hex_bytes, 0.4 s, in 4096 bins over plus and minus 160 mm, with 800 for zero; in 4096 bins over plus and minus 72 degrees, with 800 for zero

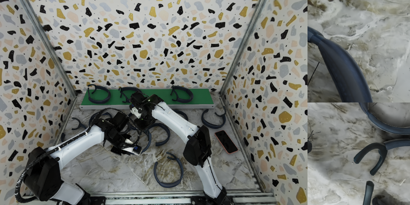R -55 709 472, -18 97 17, 73 2 68, 40. L -124 760 357, 39 92 -4, -41 14 -90, 20. Camera 876, 0 74 68, 100 0 0

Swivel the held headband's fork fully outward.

8067EF7DD82D8207F8FFF8027EF7F580F7FF7F4FFF
